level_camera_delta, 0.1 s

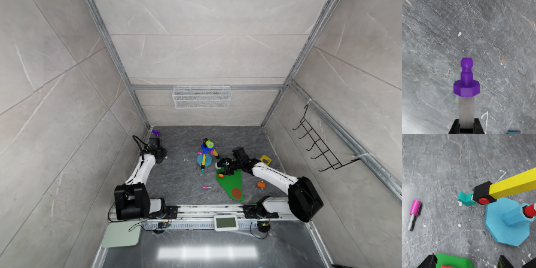R 121 774 354, -77 63 12, -6 -25 96, 60. L -270 769 451, -3 87 49, 51 -40 76, 12. Camera 910, 0 76 65, 100 0 0

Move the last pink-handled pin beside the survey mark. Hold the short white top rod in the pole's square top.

R514462520513491507501 L520478516517519502488
